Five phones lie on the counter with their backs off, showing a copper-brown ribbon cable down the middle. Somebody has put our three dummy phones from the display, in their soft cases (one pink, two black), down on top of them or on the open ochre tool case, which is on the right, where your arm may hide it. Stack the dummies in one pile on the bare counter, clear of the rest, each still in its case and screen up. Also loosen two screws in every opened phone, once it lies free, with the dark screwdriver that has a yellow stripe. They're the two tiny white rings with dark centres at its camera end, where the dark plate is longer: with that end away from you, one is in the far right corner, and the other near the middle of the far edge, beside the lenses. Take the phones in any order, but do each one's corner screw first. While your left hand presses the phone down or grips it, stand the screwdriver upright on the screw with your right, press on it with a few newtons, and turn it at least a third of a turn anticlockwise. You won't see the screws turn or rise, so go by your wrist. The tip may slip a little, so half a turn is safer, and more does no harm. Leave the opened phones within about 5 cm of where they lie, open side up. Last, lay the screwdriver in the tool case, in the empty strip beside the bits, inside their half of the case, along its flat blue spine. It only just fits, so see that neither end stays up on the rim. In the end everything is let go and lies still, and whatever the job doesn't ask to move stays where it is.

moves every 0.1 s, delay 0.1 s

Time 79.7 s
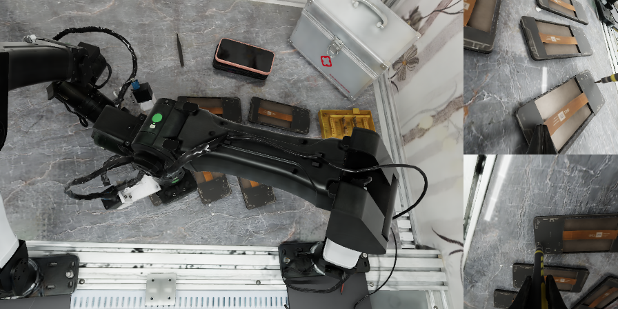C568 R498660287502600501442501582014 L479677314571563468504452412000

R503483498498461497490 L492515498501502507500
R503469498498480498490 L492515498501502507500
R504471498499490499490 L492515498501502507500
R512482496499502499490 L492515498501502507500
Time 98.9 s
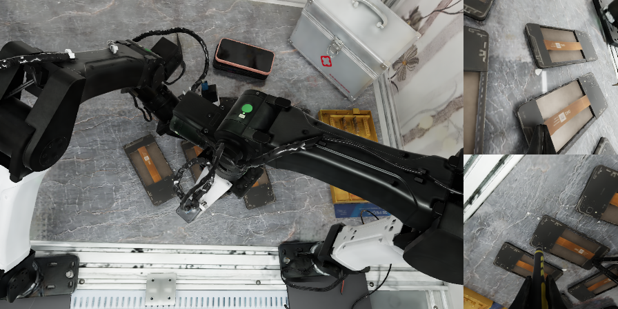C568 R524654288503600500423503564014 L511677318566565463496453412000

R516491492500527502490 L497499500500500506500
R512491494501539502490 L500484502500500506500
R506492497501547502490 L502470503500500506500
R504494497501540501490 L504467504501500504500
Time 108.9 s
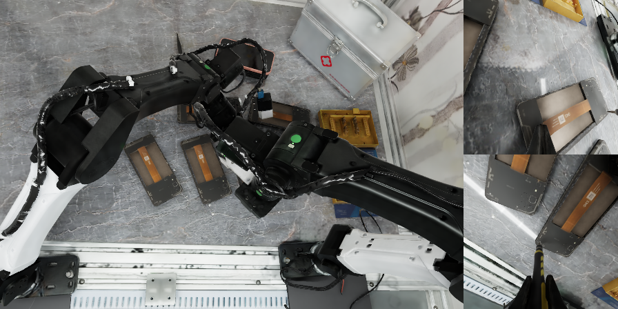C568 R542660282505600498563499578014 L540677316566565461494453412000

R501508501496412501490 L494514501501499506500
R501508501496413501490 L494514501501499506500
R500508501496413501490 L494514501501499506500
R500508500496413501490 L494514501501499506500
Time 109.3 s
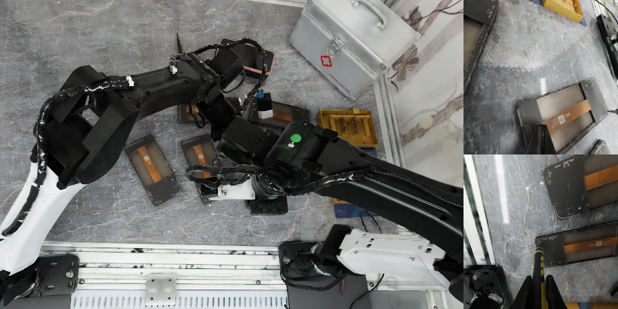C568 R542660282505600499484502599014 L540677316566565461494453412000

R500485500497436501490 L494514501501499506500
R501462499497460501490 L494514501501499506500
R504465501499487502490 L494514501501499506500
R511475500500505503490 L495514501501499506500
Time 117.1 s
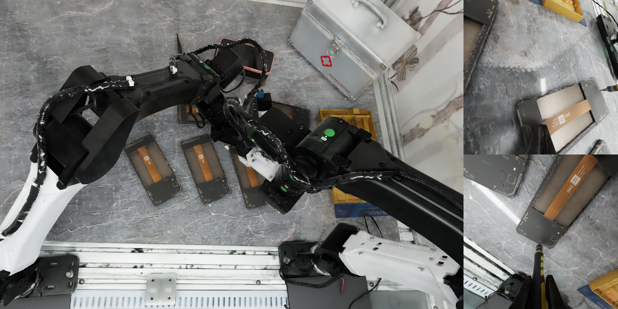C568 R552660284503600497558501582014 L540677316566565461494453412000

R500508501497413501490 L495514501501499506500
R499508500497413502490 L494514501501499506500
R498507500497413502490 L494514501501499506500
R498493499497437502490 L494514501501499506500
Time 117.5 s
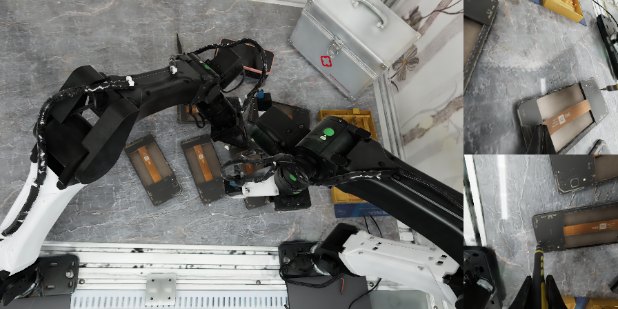C568 R552660285504600498479503598014 L540677316566565461494453412000

R499478498498461501490 L494514501501499506500
R499466498498480500490 L494514501501499506500
R499466499500490502490 L494514501501499506500
R498476500501494502490 L494514501501499506500
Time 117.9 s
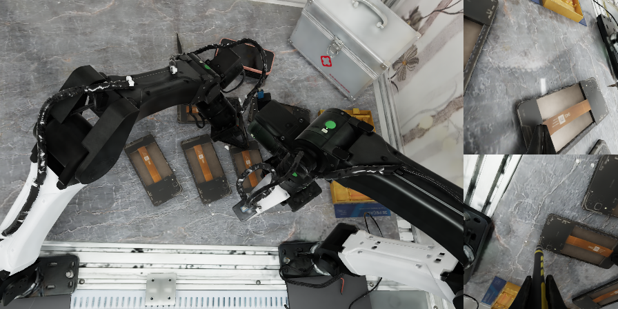C568 R552656285506600496442506581014 L540677316566565461494453412000

R500489497500497501490 L494514501501499506500
R499492499 L496504501501499506500
R496492501502499503490 L498497501501499506500
R495493502503499504490 L499491502501499506500
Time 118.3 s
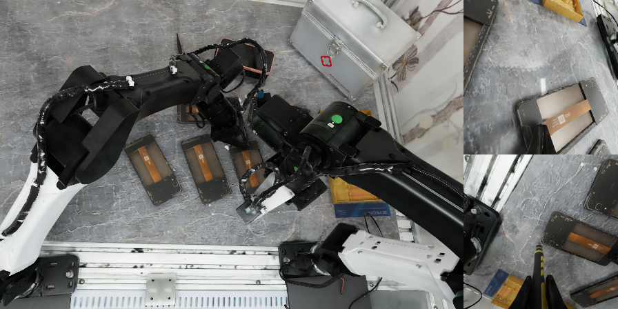C568 R553653283508600494439509579014 L540677316565565461494453412000

R494493503503499504490 L499487502501499505500
R495493503503500504490 L500483502501499504500
R495494503502500503490 L501480502501499503500
R497497501 L502478502
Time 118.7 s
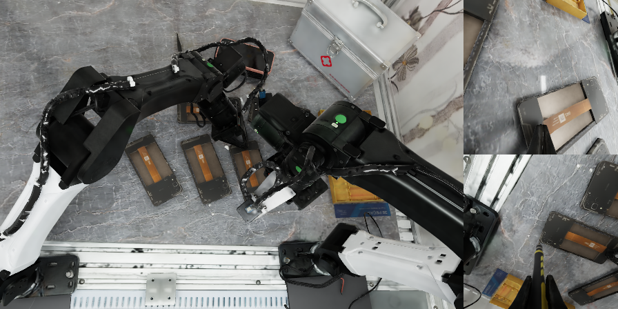C568 R552652284506600496439507579014 L539677316563568461497452412000

R498500500 L504475501
L505472501
L507469501
L508470501501500497500
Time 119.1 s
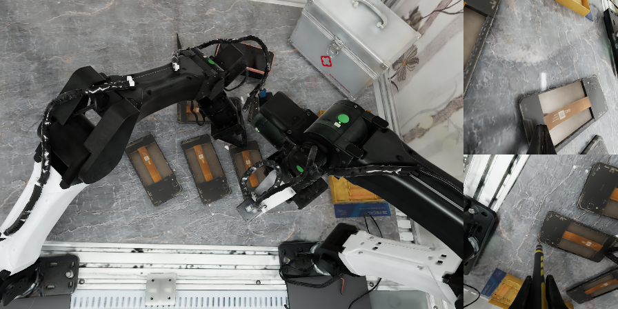C568 R552651284505600497439506579014 L538676316561569461499452412000

L507473500501500497500
L506476499501500497500
L506476499501500497500
L506476499501500497500
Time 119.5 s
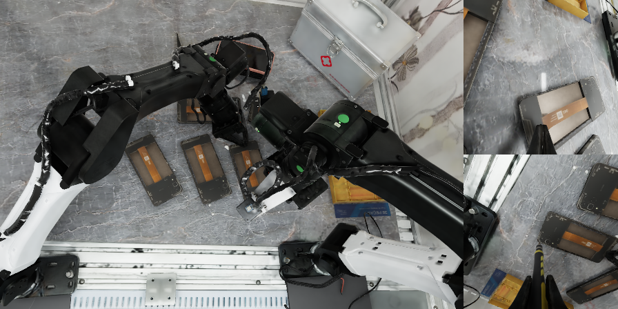C568 R552651284505600497439506579014 L539675317561570461499452412000

L506477499501500497500
L506477500501500497500
L505479501502500497500
L504481501501500497500
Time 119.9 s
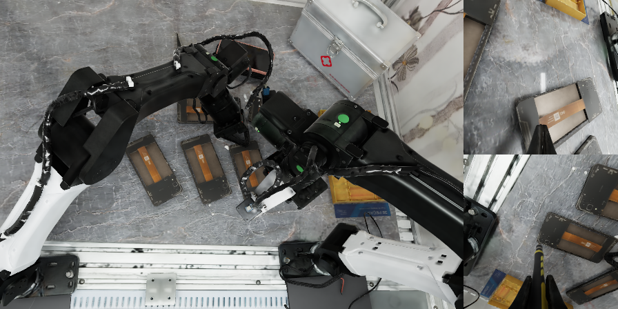C568 R552651284505600497439505579014 L539674316560570461498452412000

L502485501501500497500
L502486501501500497500
L502487501501500497500
L502491500
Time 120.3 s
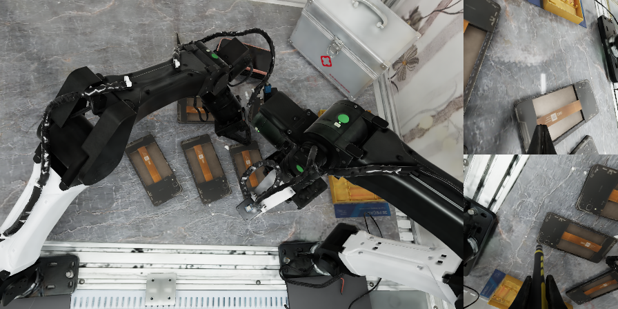C568 R552651284504600497439505579014 L540671317561569462498453412000

L501496500
hold
hold
L500502500
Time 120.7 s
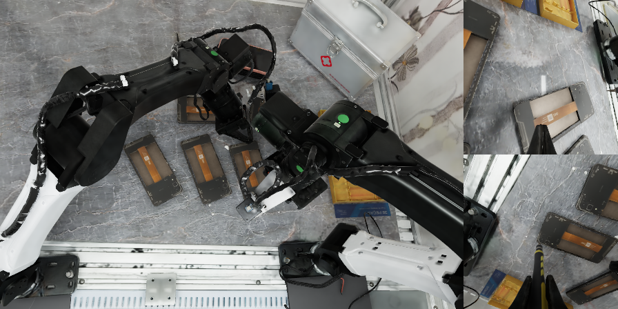C568 R552651284505600497439505579014 L540669317562569462498453412000

L500502500
L500502500
L500503500
L500503500
L500503500
L500503501
L500503500
L498492501500494503500
R500499500 L496482502500488505500
R496499515501505500490 L490478506500485507500
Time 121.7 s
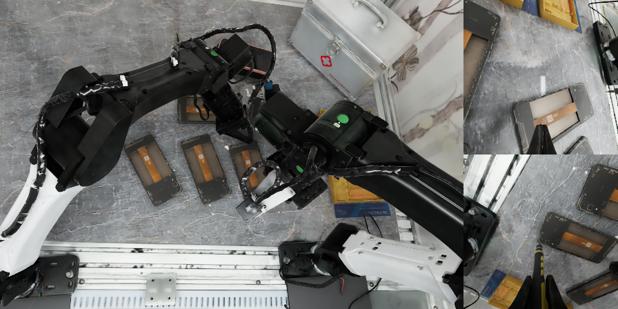C568 R552651284505600497439505579014 L540669316562568462500452412000

R492499529502510501490 L487477512503485506500
R487499542502514501490 L485482517503485506500
R488498535504535501490 L478494519502483508500
R491497521505554500490 L471500525502480510500
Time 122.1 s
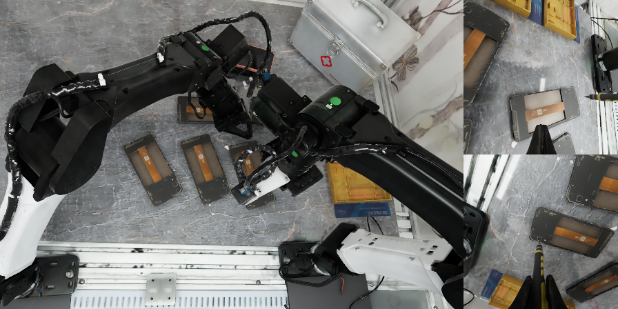C568 R550652291505600496448506585014 L538661316564570469512451414000

R496497508504570500490 L466503528502477510500
R497496505504578499490 L467501530503477509500
R497496505504583499490 L468500530504477507500
R497496505504585499490 L470501530504477507500
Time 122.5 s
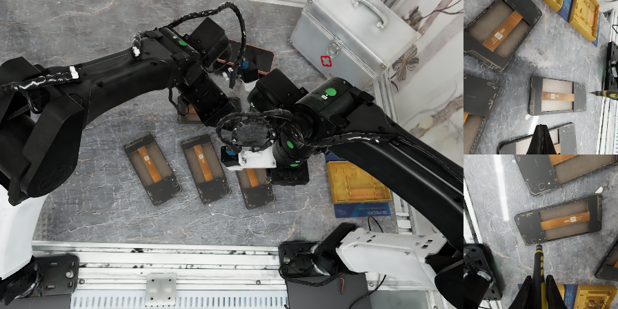C568 R549652293504600496507503600014 L528662321563575480533451419000

R498496505504587499490 L469502530504477506500
R498496504504587499490 L469502531504476506500
R497496504504587499490 L468502531504476505500
R497496504504587499490 L468502531505476505500
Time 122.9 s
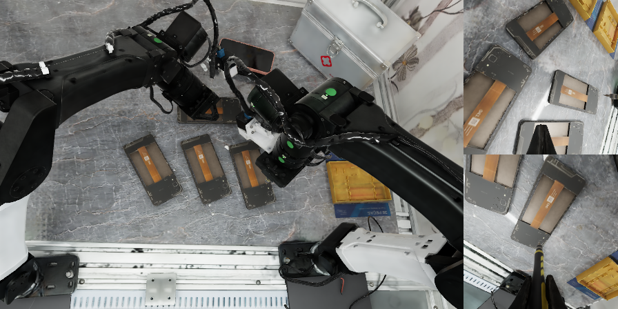C568 R549652294504600496577499563014 L518662327562578492551452429000

R497496504504588499490 L468503531505476504500
R497496504504588499490 L469504531505476504500
R497496504504588499490 L470507530505476503500
R496496504504587499490 L472510530505477503500
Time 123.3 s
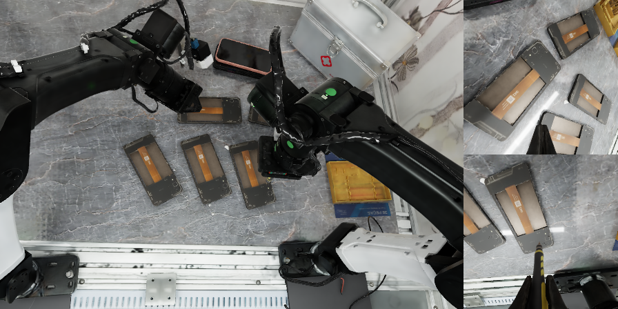C568 R550652293504600495599496485014 L509664333560580505567454442000

R492496518504569500490 L480510524505481502500
R488496533504550501490 L488509521506485502500
R484497546504535501490 L494507517506488502500
R487498539504523501490 L496502515506491501500
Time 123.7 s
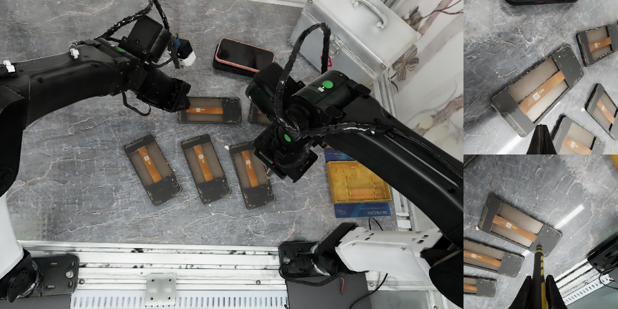C568 R548652297503600495570494429014 L504669336557581514576454453000

R487498539504518502490 L497499513506493501500
R488497541504517502490 L497498511505495502500
R486497550504519502490 L497498510505496502500
R488498539504514501490 L496498510505496502500
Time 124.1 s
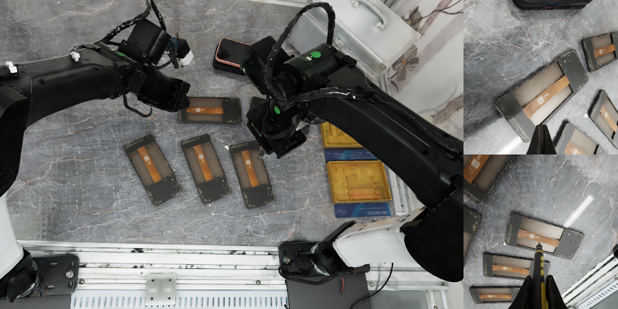C568 R544652309501600496555496417014 L503669337557580517577454456000

R488498538504514501490 L496498509505497502500
R488497539504515501490 L497498507504497502500
R488497544503516501490 L498499504503498502500
R491499538502515501490 L498499503
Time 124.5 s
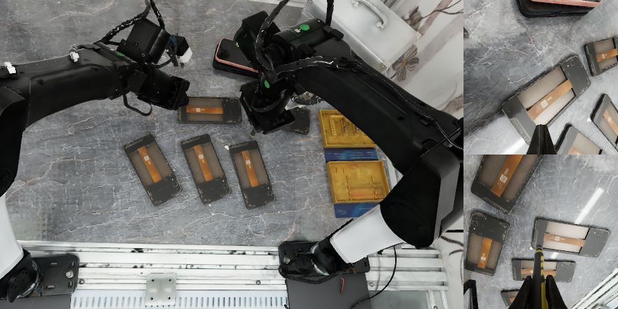C568 R540652320499600499543499410014 L503669339556580522579457457000

R494505528502513500490
R496508521501512500490
R496510519502511500490
R495509521503510501490
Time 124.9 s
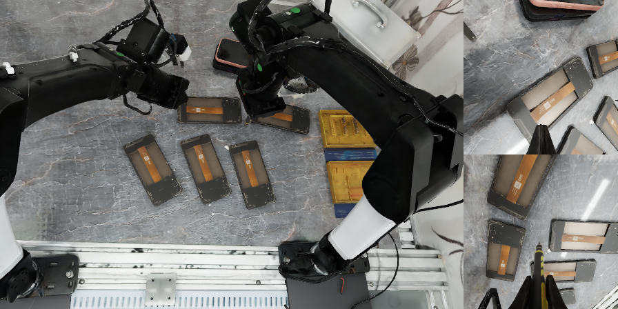C568 R538654327499600499533499405014 L502669340554581523580458457000

R495506520503508501490
R495505519503507501490
R496504518503507501490
R496505517503507500490
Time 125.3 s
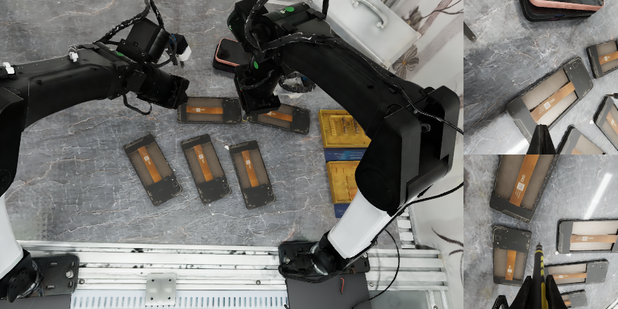C568 R537656330498600499526499404014 L502669340554581523580458457000

R496505517503507500490
R496504516503505500490
R498502514503504500490
R499500512503503500490
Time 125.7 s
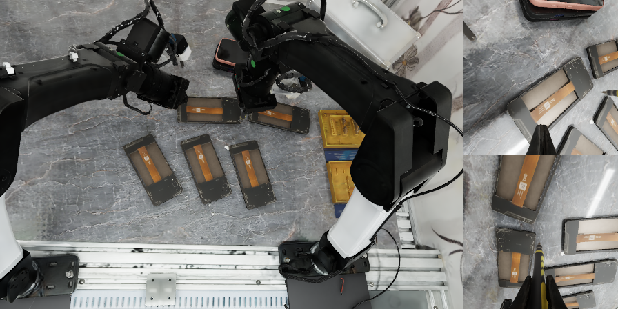C568 R536658332498600499522500402014 L502669340554581523580458457000

R499500511503502500490
R499500511503502500490
R499500510503502500490
R500500509
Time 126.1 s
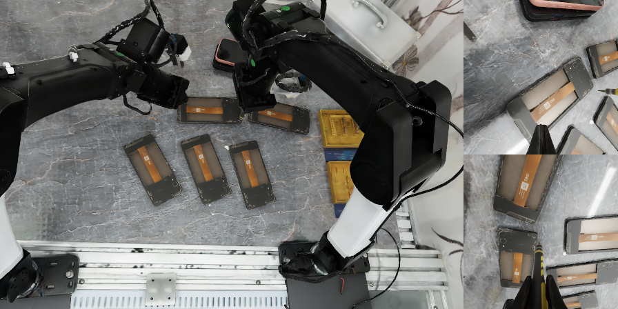C568 R536658333497600500521501402014 L502669340554581523580458457000

R500500506
R501500504
R501500502
hold
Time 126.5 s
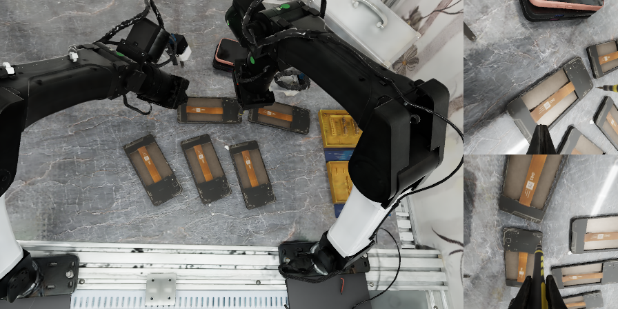C568 R535658334497600501520502402014 L502669340554581523580458457000

hold
hold
hold
hold
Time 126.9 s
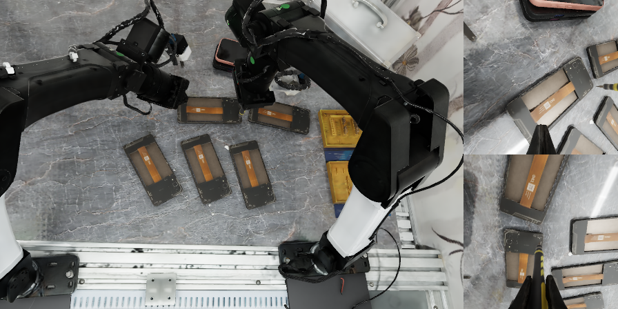C568 R535658335498600502520502402014 L502669340554581523580458457000

hold
R499501501 L499511499
R499501501 L497520500
R499501502 L497524500
R499502501499500500490 L500525502
R499502501 L501525505
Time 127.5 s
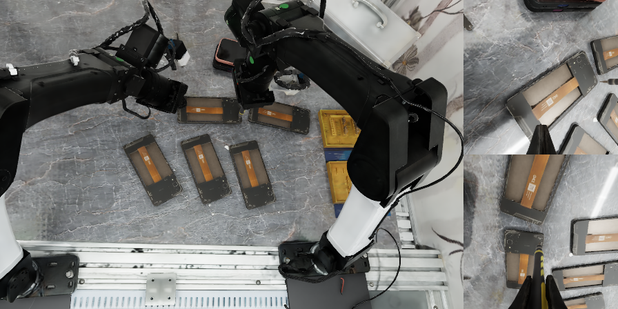C568 R535658335498600502520502402014 L502671338554581522580458457000

R500503500 L501525505
R500503499499500499490 L498527502
R500503499 L497526500
R500504499498500499490 L496524499
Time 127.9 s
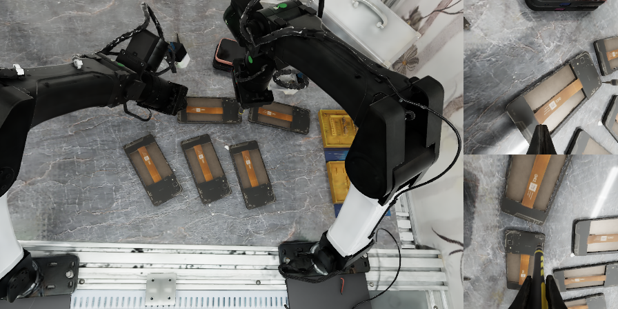C568 R535659336498600501520502402014 L502674339555580523580458456000

R500504498 L496524500
R500504498 L495524500
R500503497 L495524500
R501503497 L495522500
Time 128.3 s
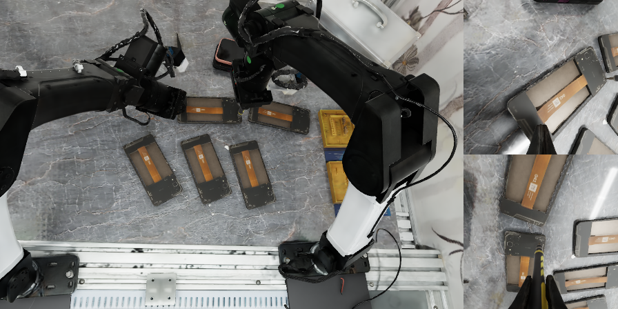C568 R535660336499600501519501402014 L501676337555580524580458456000

R500503497 L497519501
R501503497 L498518502
R501503497 L498517502
R501503497 L498518502
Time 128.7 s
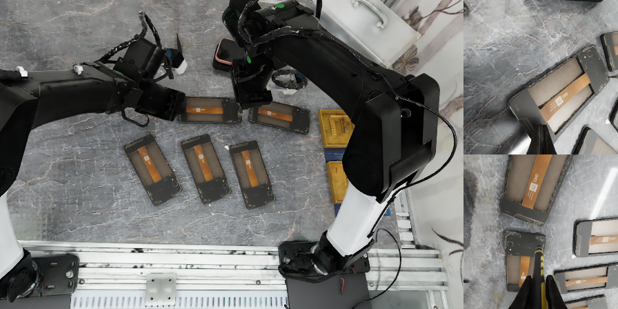C568 R535660336499600501519501402014 L501677337555580524579458457000

R501503497 L497518502
R501503497 L497515501
R501503497 L496515499498500502500
R501502497 L495515497497499503500
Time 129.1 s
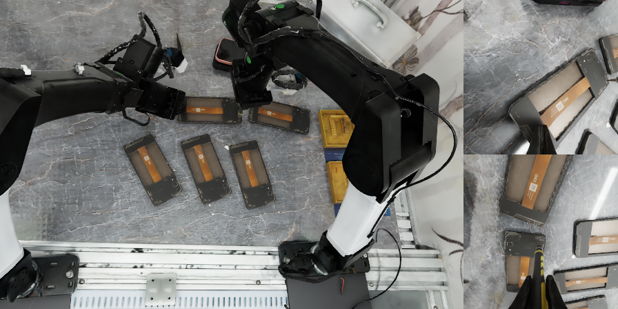C568 R535660336499600501519501402014 L501677339558578525578456455000

R500501498 L494515496497499504500
L494515495497499505500
L493515495497499505500
L494514494496499504500
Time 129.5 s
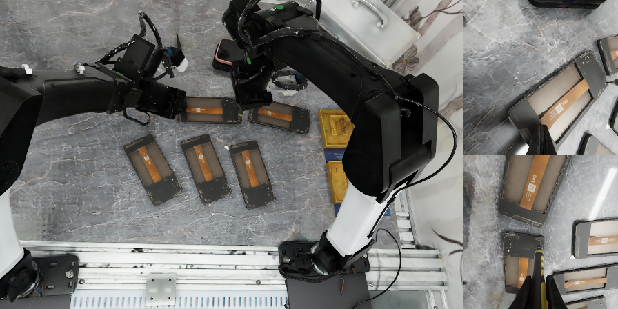C568 R535660335499600500519500402014 L502677339559577525577456454000

L494514494496499504500
L494514494496499504500
L494514494496499504500
R500505498498500499490 L493514494496499505500
R501509498496500499490 L493514493496499505500
R501511498496500498490 L493514493496499505500
R501514498495500498490 L493514493496499505500
R501514497495476498490 L493514493496499505500
R501514497495452498490 L493514493496499505500
R502514497495432498490 L493514493496498505500
R502514497495422498490 L493514493496498505500
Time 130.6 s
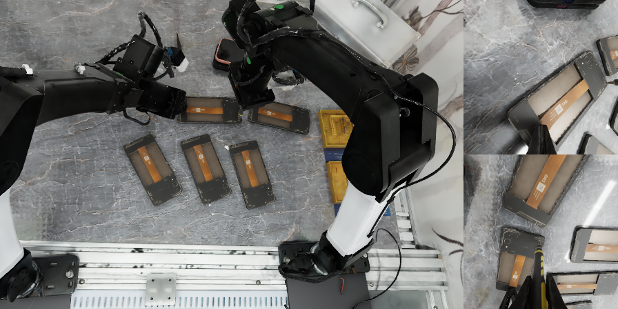C568 R535660335499600500542500409014 L502677339559577525577456454000

R502514498496417498490 L493514493496499505500
R503514498496415498490 L493514494496498505500
R503514499496413498490 L493514493496498505500
R503514499496413498490 L493514493496498505500
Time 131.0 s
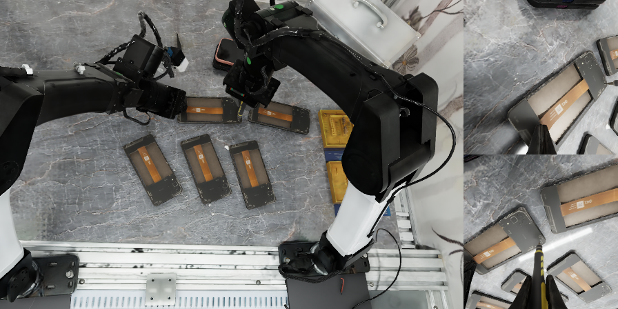C568 R535660335500600498593500463014 L502677339559577525577456454000

R503514500496412498490 L493514494496498505500
R503514500496412498490 L493514494496498505500
R502514501496412499490 L493514494496498505500
R502514502497412499490 L493514494496498505500
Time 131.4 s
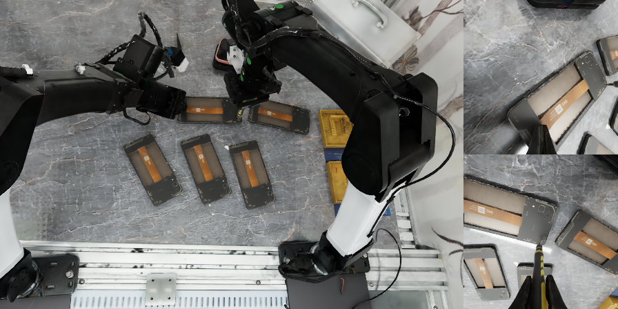C568 R536660335501600498590500544014 L502677339559577525577456454000

R501514502497412500490 L493514494496498505500
R500514502497412500490 L493514493496498505500
R499514502496412500490 L493514493496499505500
R499514502496412500490 L493514494496498505500
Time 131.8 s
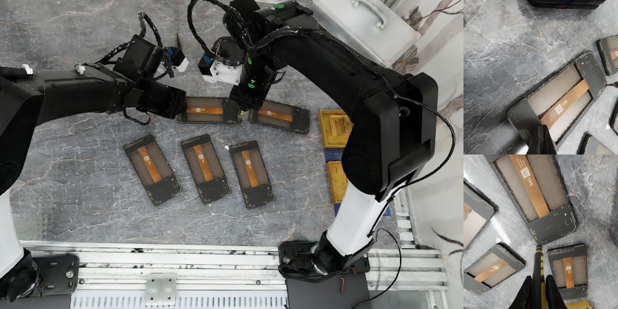C568 R536660335502600499528501596014 L502677339559577525577456454000

R498491502496436500490 L493514494496498505500
R499468501497460500490 L493514493496498505500
R499469506499486501490 L493514493496499505500
R501475508500502501490 L493514493496498505500
